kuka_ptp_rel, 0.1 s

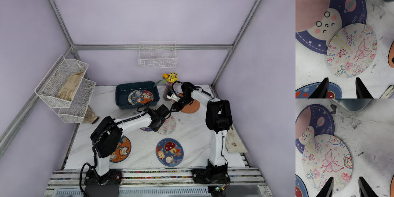R joints 10 124 98 -56 -31 -36, 423 -139 75, 2 52 -86, 74 -59 -34, 39. L joints -52 108 79 -40 -10 -96, 295 -18 93, 36 -18 -91, 66 -64 39, 39. Camera -131 58 877, 64 -1 -77, -2 -100 0

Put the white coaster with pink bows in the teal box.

R: PTP_REL {A1 0.12, A2 0.42, A3 0.34, A4 -0.08, A5 0.04, A6 -0.20}
R: GRIP(38.7)
L: PTP_REL {A1 -0.30, A2 0.37, A3 -0.04, A4 0.20, A5 -0.18, A6 -0.41}
L: GRIP(38.4)
